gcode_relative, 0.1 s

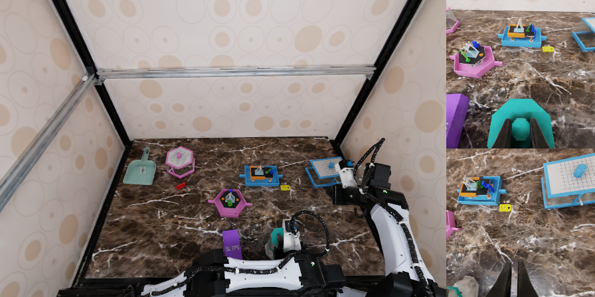R 329 -336 198, 59 23 -77, 13 -97 -19, 8. L 184 -151 142, 85 7 -52, 8 -100 0, 18. Camera -109 38 907, 67 2 -74, 2 -100 -1

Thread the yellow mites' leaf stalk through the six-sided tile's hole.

T1 G91 G1 X0.0 Y0.0 Z0.0 A0.0 B0.0 C0.0 S7.7
T2 G91 G1 X0.1 Y0.0 Z-1.9 A-0.2 B0.0 C0.0 S0.0
